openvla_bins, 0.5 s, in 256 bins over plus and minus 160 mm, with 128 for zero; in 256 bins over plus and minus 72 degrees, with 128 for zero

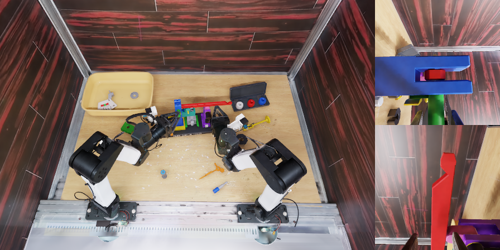R 126 -62 962, -11 -87 49, 4 49 87, 35. L -45 -39 957, 72 -61 33, -1 -49 -87, 28. Camera 981, -1 -49 -87

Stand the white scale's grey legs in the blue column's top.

128 128 128 128 128 128 92 91 141 126 126 119 135 80
